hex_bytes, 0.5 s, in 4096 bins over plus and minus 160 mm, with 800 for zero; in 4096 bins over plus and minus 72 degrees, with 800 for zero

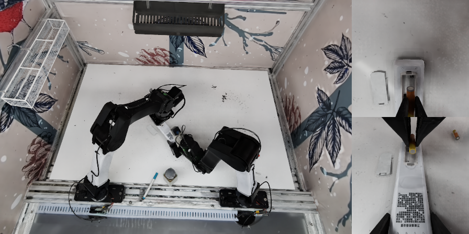R 2 933 400, -53 50 68, 79 0 62, 49. L -66 890 491, -16 96 23, 78 -2 63, 10. Camera 945, 1 87 49, 100 -2 0

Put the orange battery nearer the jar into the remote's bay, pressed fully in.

800800800800800800B857F87FF825800800800F79
